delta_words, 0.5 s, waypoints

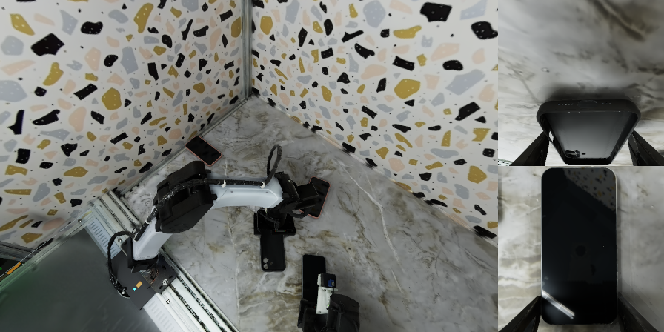R 188 750 0, 3 88 47, 99 3 -12, 71. L 74 745 193, -3 97 -23, 100 3 1, 74. Camera 769, 0 86 51, 100 0 0

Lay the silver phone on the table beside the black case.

R left 1 down 1 near 2 tipaway 0 close 11 L right 9 down 3 near 14 tipnear 2 cw 3 tipright 1 close 14
